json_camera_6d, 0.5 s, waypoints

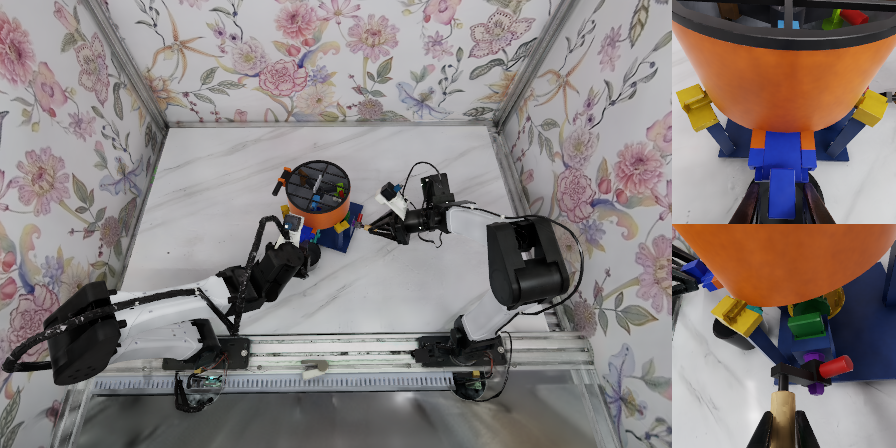R 99 11 924, -88 17 45, 27 -60 75, 14. L -87 45 869, 29 -46 84, 95 27 -18, 27. Camera 903, 0 -50 -87
{"right": {"position": [0.099, 0.011, 0.924], "rotation": [-0.393, -0.783, -0.481, 0.269, -0.598, 0.754], "gripper": 0.014}, "left": {"position": [-0.087, 0.045, 0.869], "rotation": [0.147, -0.845, -0.514, 0.946, 0.272, -0.177], "gripper": 0.027}}

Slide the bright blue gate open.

{"right": {"position": [0.099, 0.011, 0.924], "rotation": [-0.393, -0.783, -0.483, 0.269, -0.600, 0.753], "gripper": 0.000}, "left": {"position": [-0.084, 0.045, 0.870], "rotation": [0.162, -0.844, -0.511, 0.940, 0.289, -0.179], "gripper": 0.026}}
